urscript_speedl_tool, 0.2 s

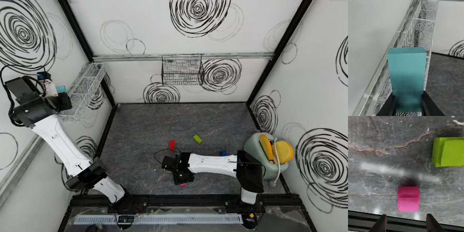R 40 827 232, 0 100 0, 98 0 20, 49. L -482 426 451, -27 53 80, 95 3 30, 31. Camera 885, -1 77 64, 100 1 0

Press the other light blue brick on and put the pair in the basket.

speedl(in_tool([0.000, 0.000, 0.000, 0.00, 0.00, 0.00]), a=5) # right
rq_move(116) # right
speedl(in_tool([-0.045, -0.053, 0.088, -0.15, -0.14, 0.06]), a=5) # left
rq_move(255) # left
